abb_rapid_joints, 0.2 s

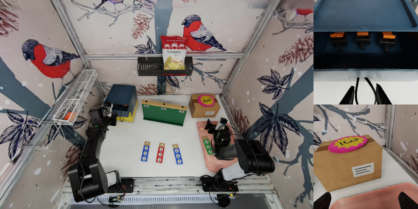R joints -4 89 11 70 8 6, 362 -352 127, 97 -20 -15, -22 -97 -9, 96. L joints 16 73 50 -14 20 14, 379 352 195, 80 -12 -58, -15 -99 0, 28. Camera -116 61 899, 64 0 -77, -1 -100 -1
T_ROB_R: MoveAbsJ [-3.7,88.6,10.8,70.1,8.2,6.3], vmax, fine, tool0;
T_ROB_R: g_MoveTo 95.6;
T_ROB_L: MoveAbsJ [15.9,72.7,50.3,-14.3,20.1,14.1], vmax, fine, tool0;
T_ROB_L: g_MoveTo 27.9;

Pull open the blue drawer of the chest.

T_ROB_L: MoveAbsJ [19.1,65.8,47.0,-25.2,23.2,18.9], vmax, fine, tool0;
T_ROB_L: g_MoveTo 17.1;
